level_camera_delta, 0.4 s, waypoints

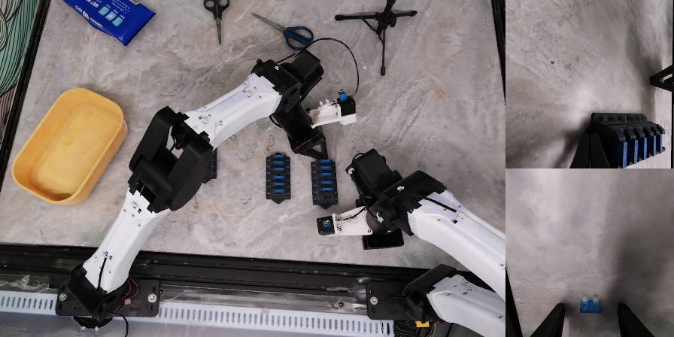R 212 830 139, 0 100 -1, -8 1 100, 48. L 124 826 296, 56 72 -40, 11 -55 -83, 0. Camera 845, -3 95 31, 100 3 0

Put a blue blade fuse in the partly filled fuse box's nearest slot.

R501482499500501499501 L488524499500499509500
